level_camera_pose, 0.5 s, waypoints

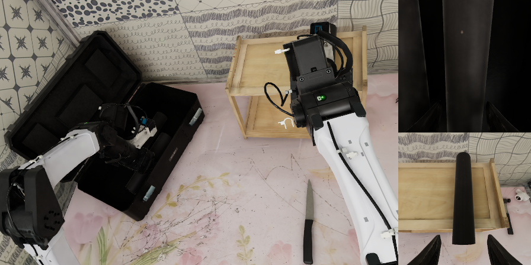R 73 585 483, 18 65 74, 97 -1 -23, 60. L -425 832 508, 12 98 16, 86 -3 -50, 55. Camera 866, -25 79 56, 95 30 0
R518646371518565574597499477060 L394708377512598516586497450055

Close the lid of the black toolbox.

R519645371518564575597499477060 L392675379511596526587503450050
